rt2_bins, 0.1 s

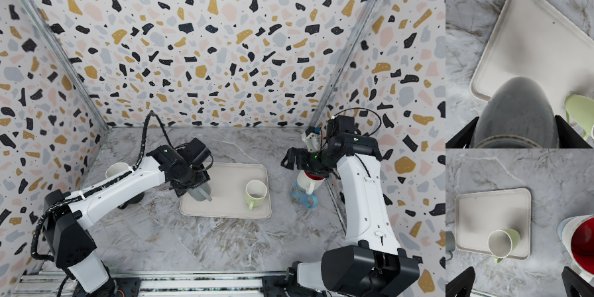R 315 -315 252, 41 27 -87, -4 -95 -32, 93. L 303 32 158, 30 -12 -94, 42 -87 25, 76. Camera -59 -55 792, 64 -2 -77, -1 -100 2

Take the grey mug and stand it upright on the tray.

0 126 139 127 138 126 127 0 127 128 132 118 126 127 160
